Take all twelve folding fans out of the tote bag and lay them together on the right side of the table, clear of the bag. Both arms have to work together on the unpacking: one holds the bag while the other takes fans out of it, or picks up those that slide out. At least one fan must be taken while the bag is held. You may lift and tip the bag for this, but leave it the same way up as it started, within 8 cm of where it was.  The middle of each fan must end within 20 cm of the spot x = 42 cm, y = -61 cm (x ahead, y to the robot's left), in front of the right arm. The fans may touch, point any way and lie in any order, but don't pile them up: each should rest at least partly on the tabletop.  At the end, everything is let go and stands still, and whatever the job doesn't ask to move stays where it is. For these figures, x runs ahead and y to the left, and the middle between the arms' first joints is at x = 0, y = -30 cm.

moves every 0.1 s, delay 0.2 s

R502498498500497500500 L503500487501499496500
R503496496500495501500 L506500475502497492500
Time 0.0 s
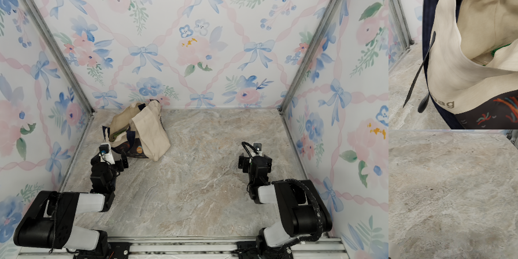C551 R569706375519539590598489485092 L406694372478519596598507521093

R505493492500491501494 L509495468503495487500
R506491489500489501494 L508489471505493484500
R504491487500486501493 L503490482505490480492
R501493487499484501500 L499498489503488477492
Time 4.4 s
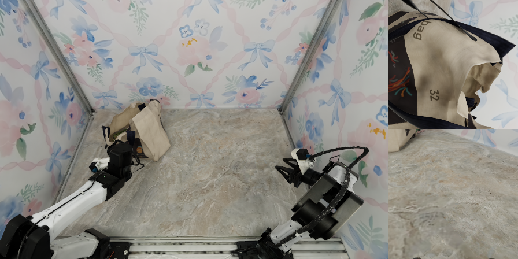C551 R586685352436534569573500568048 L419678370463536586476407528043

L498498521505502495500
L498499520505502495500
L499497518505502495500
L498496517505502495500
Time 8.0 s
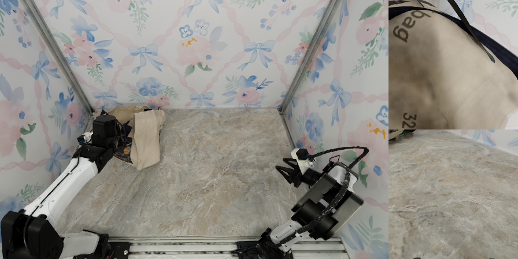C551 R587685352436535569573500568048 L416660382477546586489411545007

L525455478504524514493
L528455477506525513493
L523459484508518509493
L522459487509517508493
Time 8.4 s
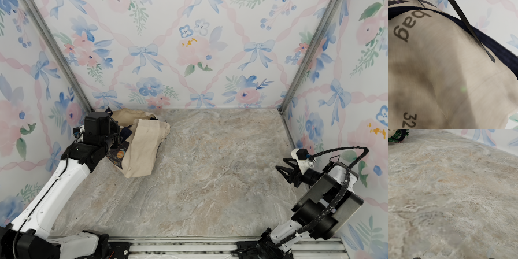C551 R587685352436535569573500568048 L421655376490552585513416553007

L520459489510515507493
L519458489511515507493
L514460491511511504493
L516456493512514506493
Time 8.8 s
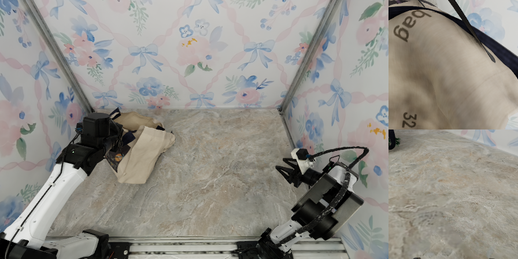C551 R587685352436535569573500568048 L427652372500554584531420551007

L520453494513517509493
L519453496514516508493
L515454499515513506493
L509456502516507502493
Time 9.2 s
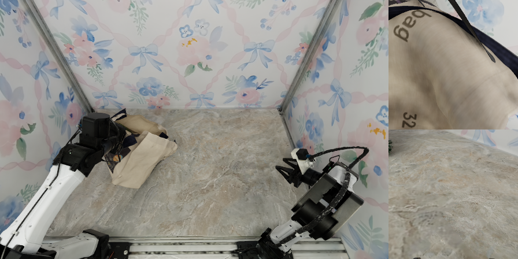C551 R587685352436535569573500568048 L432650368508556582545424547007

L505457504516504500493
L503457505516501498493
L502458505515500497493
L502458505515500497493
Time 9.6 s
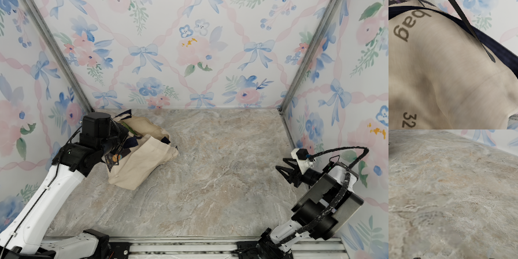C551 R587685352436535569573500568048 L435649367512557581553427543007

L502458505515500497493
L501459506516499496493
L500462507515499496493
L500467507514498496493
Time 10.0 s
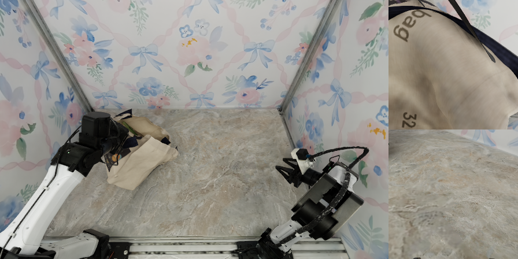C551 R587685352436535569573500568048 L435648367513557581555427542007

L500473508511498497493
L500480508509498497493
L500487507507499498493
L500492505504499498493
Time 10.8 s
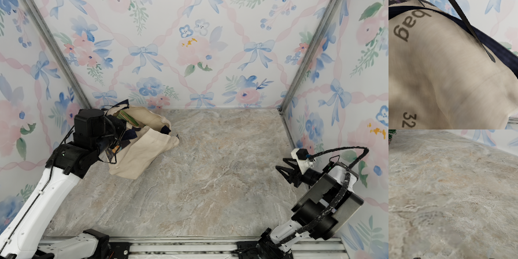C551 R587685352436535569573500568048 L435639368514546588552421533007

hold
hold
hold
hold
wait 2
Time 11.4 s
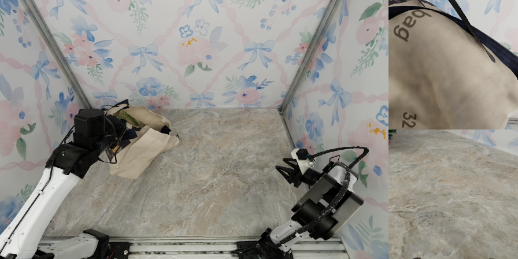C551 R587685352436535569573500568048 L435639368514545588551421533007

hold
L506500499501505505493
L511498497502510510493
L517495495503515515493
L522492493504519518493
L526490491506521520493
L528490490506522521493
L529495490507523521493
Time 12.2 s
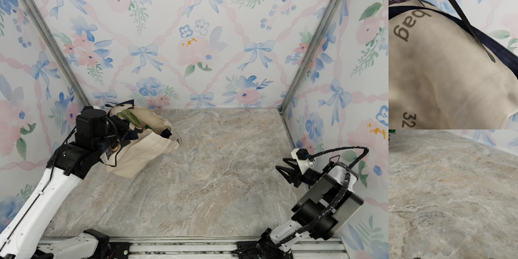C551 R587685352436535569573500568048 L440637367518545588563426524007

L529496490507523521493
L529498491509524521493
L531499491510524521493
L531500492512525519493
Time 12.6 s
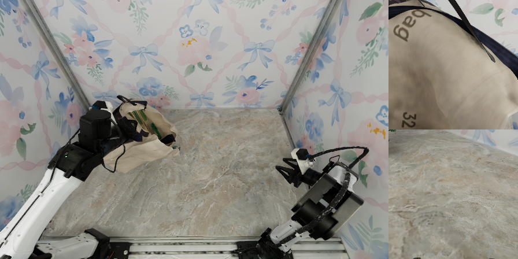C551 R587685352436535569573500568048 L448636364529543585578438505007

L531501493513525518493
L530503495513526518493
L529505495512526518493
L529505496510526520493
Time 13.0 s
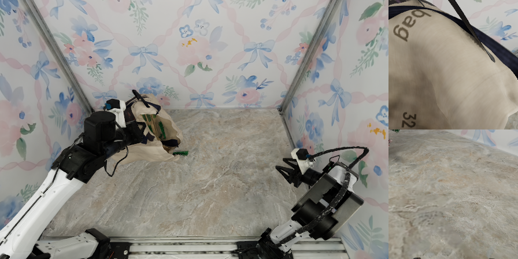C551 R587685352436535569573500568048 L456635362540542582585451483007

L530507498508526522493
L531506498506526524493
L529502495505525525493
L526501490504524525493
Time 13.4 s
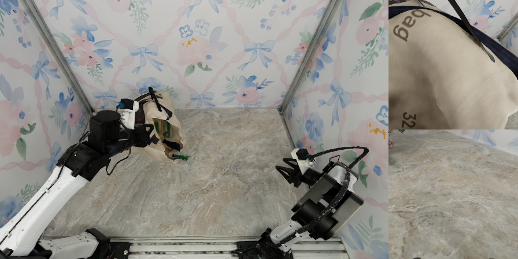C551 R587685352436535569573500568048 L463637361550544575586466462007

L524504487503523526493
L521510486501523528493
L519517485499522529493
L515522483498522530493
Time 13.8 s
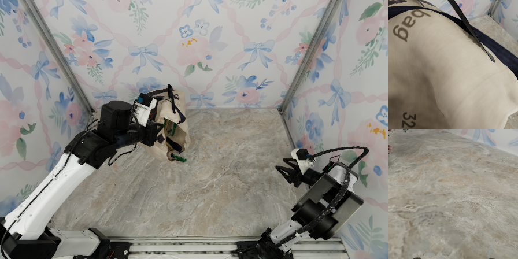C551 R587685352436535569573500568048 L472634360555551566581484444007

L511524481497522530493
L507525481497522529493
L504525481497523529493
L502527480498523528493
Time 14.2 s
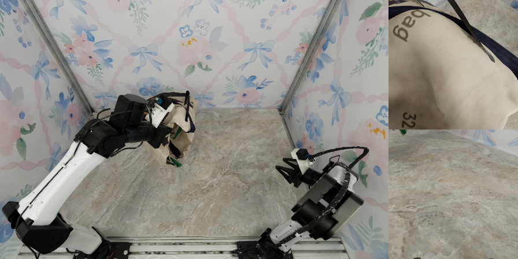C551 R587685352436535569573500568048 L479636356555563555571500429007

L503529479497524529493
L502532478498524529493
L502533479498524529493
L501537482499523530493
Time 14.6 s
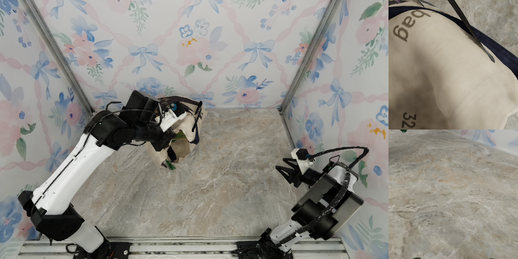C551 R587685352436535569573500568048 L483639352551574544554512417007

L500536485501522530493
L500539487503522530493
L499541488504521530493
L498542490505520530493
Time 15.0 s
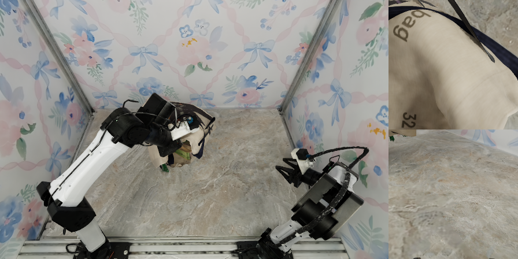C551 R587685352436535569573500568048 L488645348544583535532522408007

L499543492506520531493
L499544493507519532493
L499544495508518533493
L498541496510516533493
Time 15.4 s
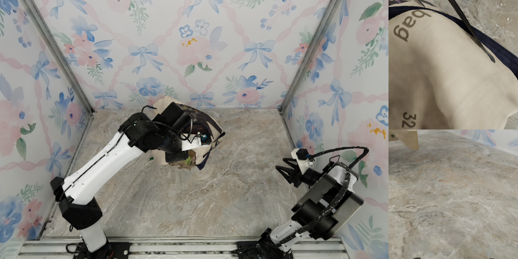C551 R587685352436535569573500568048 L494652345536587534508534406007

L497538499512515533493
L498535501514513534493
L499533503515512534493
L500533506517510534493
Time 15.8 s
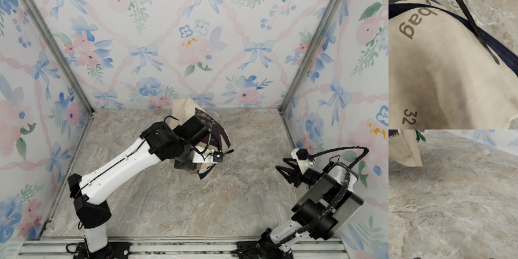C551 R587685352436535569573500568048 L500660342525589538484542411007

L498529509520508533493
L496525512522506532493
L495522514525504532493
L492521517526502533493
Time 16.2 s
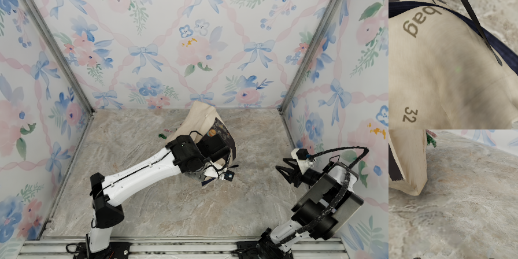C551 R587685352436535569573500568048 L507670341512588546462547420007

L489519518527500534493
L483514521528498535493
L479510523529497536493
L473506525530496536493
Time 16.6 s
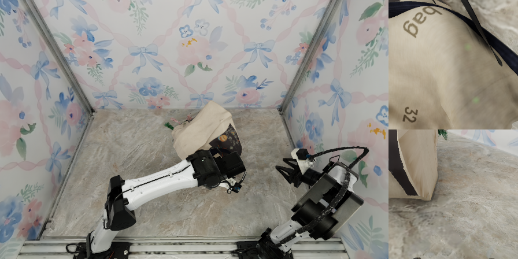C551 R587685352436535569573500568048 L514677342502580560449553432007

L470503526531495537493
L466502528532494538493
L465502529533494540493
L463501530531494540493
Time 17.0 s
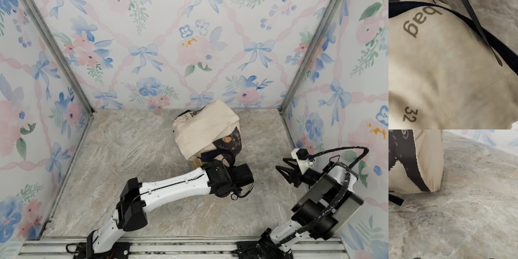C551 R587685352436535569573500568048 L515682346489567574441555441007

L463498528529495538493
L463495525527495536493
L465491520523496532493
L469489518521497531493
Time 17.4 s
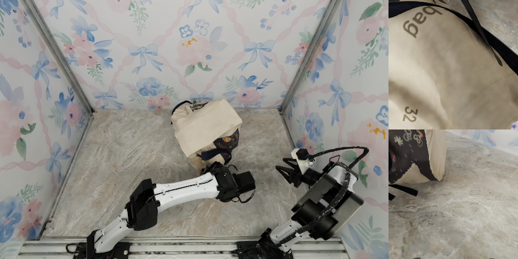C551 R587685352436535569573500568048 L513687352477550583434554449007

L471487515520498530493
L473487515520498530493
L473488515520498531493
L473489515520498531493
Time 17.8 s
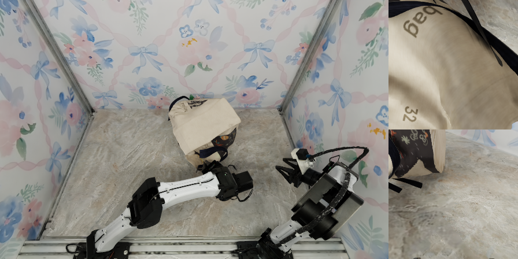C551 R587685352436535569573500568048 L511689356471543586432554451007

L474488515520499531493
L475483513519499529493
L477481509518500528493
L479480506516500526493
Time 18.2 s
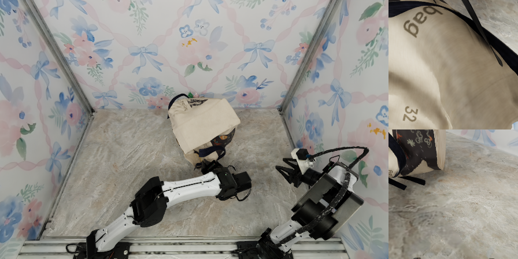C551 R587685352436535569573500568048 L510691359468536587429552452007

L480481505515500526493
L479483504514500526493
L479483504514500526493
L479482503513500525493
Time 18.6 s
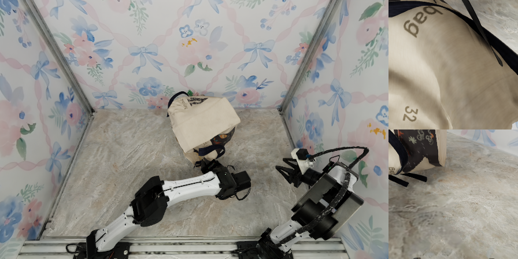C551 R587685352436535569573500568048 L509691360467533588429552453007

L481481503512500522493
L484478503511500519493
L488476502511501516493
L491477501510501514493
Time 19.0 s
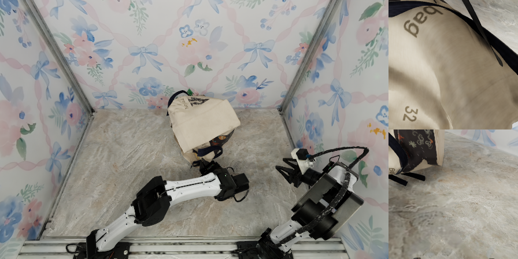C551 R587685352436535569573500568048 L507692361464528589425547454007

L494479501509502511493
L496481501508502510493
L498482501508502508493
L500479502508502506493
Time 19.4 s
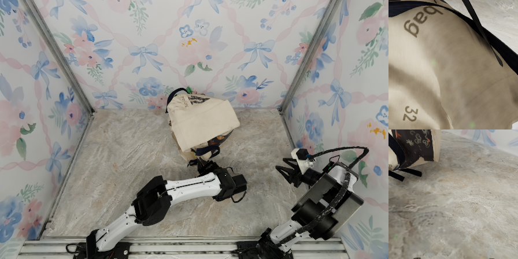C551 R587685352436535569573500568048 L504691361461524589422543455007

L501480502509502504493
L502480503509502503493
L502480503510502502493
L502480503510501502493
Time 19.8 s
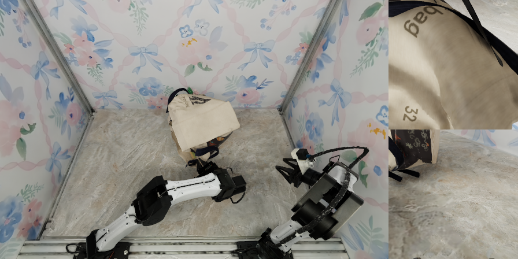C551 R587685352436535569573500568048 L504691360461523589420539455007

L502480503510501501493
L502480503510501501493
L502484504510501502493
L502485503509501502493
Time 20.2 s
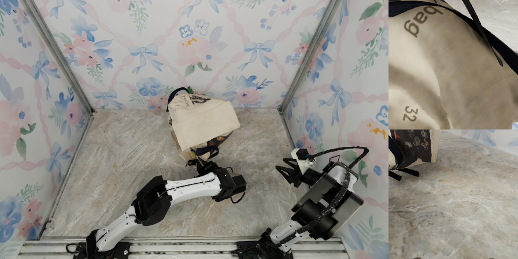C551 R587685352436535569573500568048 L504690360461523589420539455007

L502485504509501502493
L502487504509502503493
L501490504508502504493
L501490503508502505493
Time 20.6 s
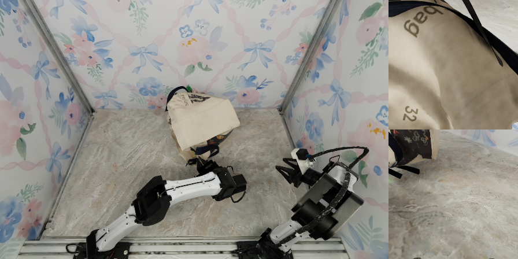C551 R587685352436535569573500568048 L504689360461523589421541455007

L500487503508501504493
L501485503508501504493
L501485503508501504493
L501487503508502503493
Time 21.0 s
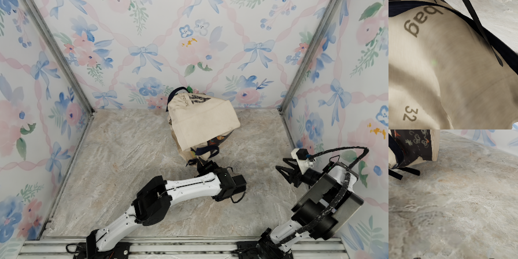C551 R587685352436535569573500568048 L504690360461522589420540455007

L501489503508502503493
L501490503508501504493
L501484503508501502493
L501483503508501501493
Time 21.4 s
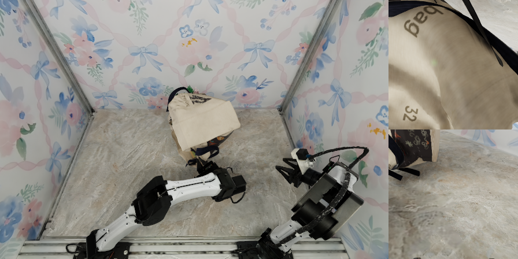C551 R587685352436535569573500568048 L504690361461522589420539455007

L501488503508501503493
L500489502507501503493
L500489502507501503493
L501489503507501503493
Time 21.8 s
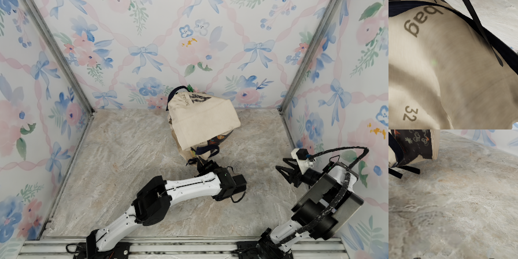C551 R587685352436535569573500568048 L504689361461522589420540455007

L501489503507501503493
L501489503507501503493
L511491494505503498493
L520493485503505492493
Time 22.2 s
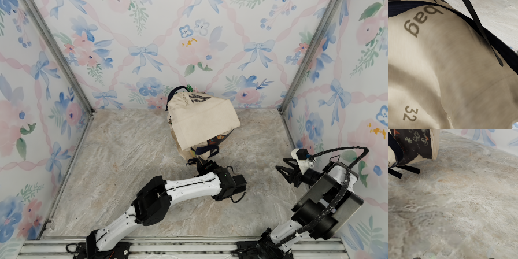C551 R587685352436535569573500568048 L504689361461522589420540455007

L530497477500506486493
L536500470497507480493
L537504469493506475493
L535511471488505472493
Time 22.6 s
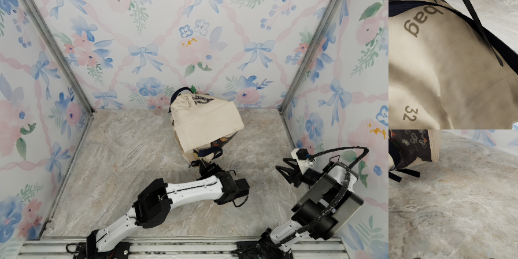C551 R587685352436535569573500568048 L508688356466522591420544459007

L532514477485503470493
L531512480483502467493
L529509485484501465493
L529506486485500464493
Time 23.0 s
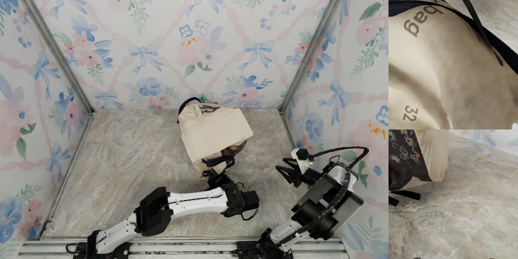C551 R587685352436535569573500568048 L518692347476532592427556461007

L527506488485499464493
L526510489485498465493
L523511491486498465493
L521510492487497465493
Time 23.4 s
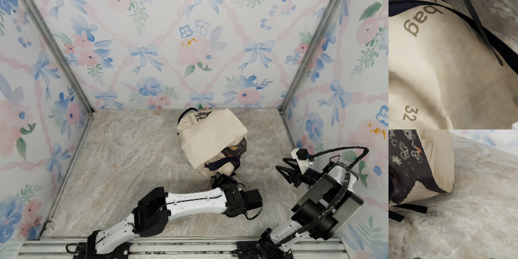C551 R587685352436535569573500568048 L524695345485545588446571455007

L520501493487498464493
L521493495488498464493
L519484498491498463493
L518477501493498462493
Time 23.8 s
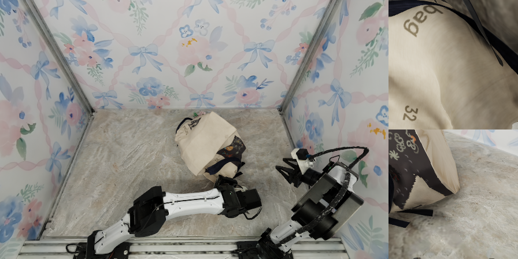C551 R587685352436535569573500568048 L526699344492552585468580449007

L518470502497499462493
L520464503499500461493
L522463502502502460493
L523463501504503461493
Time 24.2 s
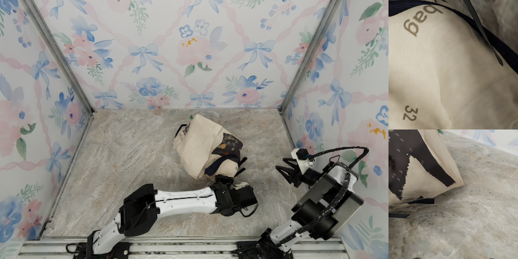C551 R587685352436535569573500568048 L526696344500554584493584446007

L523466501508503462493
L524467501511503463493
L523472500515502466493
L521474500518501468493
